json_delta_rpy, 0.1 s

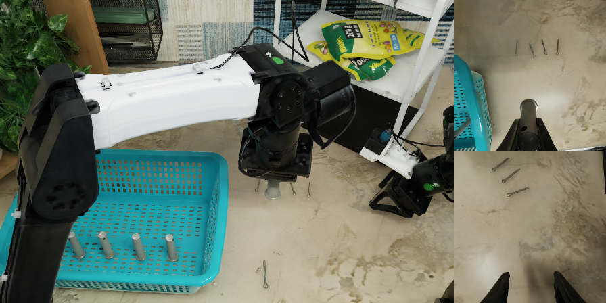R 286 -263 48, 31 51 -80, 85 -53 -2, 50. L 240 -58 156, 31 -5 -95, -15 -99 0, 19. Camera -244 0 713, 69 2 -72, 2 -100 -2

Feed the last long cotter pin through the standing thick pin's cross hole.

{"right": {"position": {"x": 0.1, "y": 0.3, "z": -0.3}, "rotation": {"roll": 0.0, "pitch": 0.0, "yaw": 0.2}, "grip": 0.54}, "left": {"position": {"x": -0.2, "y": -15.0, "z": -17.3}, "rotation": {"roll": 0.2, "pitch": 0.1, "yaw": -0.7}, "grip": 0.00}}
